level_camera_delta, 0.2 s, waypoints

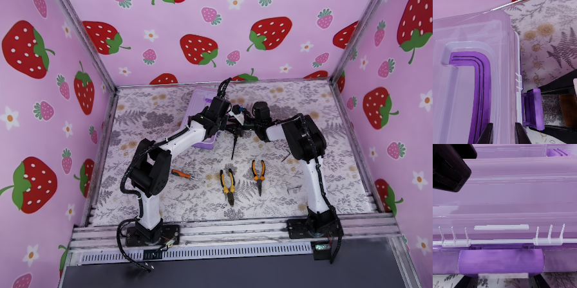R 17 921 634, -94 24 24, 25 1 97, 45. L -24 838 615, 5 68 73, 96 17 -23, 19. Camera 971, -2 87 49, 100 3 0

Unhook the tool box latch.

R497501503502500507490 L495488503499500491489
